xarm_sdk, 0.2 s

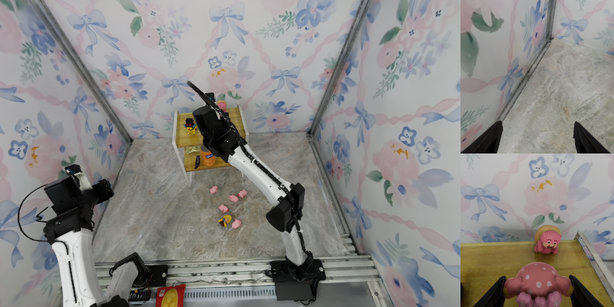R 481 -11 399, 96 0 -27, 2 -100 5, 62. L 252 433 280, 75 34 -57, 42 -91 0, 77. Camera -100 -71 892, 62 1 -78, -3 -100 -3
right.set_servo_cartesian([481.5, -11.0, 399.3, 169.0, -73.9, 11.5])
right.set_gripper_position(577)
left.set_servo_cartesian([252.0, 432.8, 280.2, 179.6, -55.2, 25.2])
left.set_gripper_position(711)

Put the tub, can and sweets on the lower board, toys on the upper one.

right.set_servo_cartesian([501.6, -10.4, 403.2, 179.6, -75.6, 2.4])
right.set_gripper_position(530)
left.set_servo_cartesian([252.0, 432.8, 280.3, 179.4, -55.1, 25.3])
